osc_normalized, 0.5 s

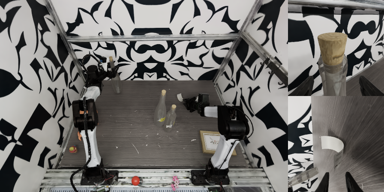R 491 -249 49, 71 40 -58, -51 -27 -82, 26. L 651 275 265, 86 -51 -2, -51 -86 -2, 72. Camera -129 54 887, 63 0 -78, 0 -100 -1

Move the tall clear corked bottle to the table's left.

[-0.183, 0.022, 0.299, -0.127, -0.148, 0.063, 0.42, -0.358, 0.106, 0.010, -0.008, 0.005, -0.177, -0.59]
